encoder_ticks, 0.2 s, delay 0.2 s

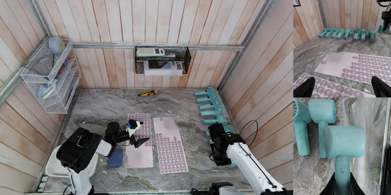R joints 3 65 43 -67 20 91, 166 -355 99, 4 -34 -94, -100 -3 -3, 22. L joints -23 107 31 65 47 12, 318 33 117, 32 -94 -13, -95 -31 -6, 94. Camera -93 48 896, 64 -3 -76, -2 -100 3
2079,2783,2539,1289,2279,3083,22,1785,3267,2401,2784,2582,2182,94

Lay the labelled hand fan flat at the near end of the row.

2036,2734,2399,1417,2497,3054,0,1785,3267,2401,2785,2582,2182,95
